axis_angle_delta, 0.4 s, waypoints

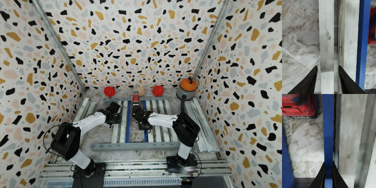R 250 -83 51, 26 -2 -97, -6 -100 0, 16. L 317 144 73, 36 -7 -93, -6 -100 5, 51. Camera -144 -22 891, 67 -5 -74, -9 -100 -1

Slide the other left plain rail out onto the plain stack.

right position: -0.2 0.0 -0.2; rotation: 0.12 0.77 0.63 0.8; gripper: 0.0
left position: -0.9 0.5 -4.3; rotation: 0.50 0.87 -0.01 7.5; gripper: 5.2
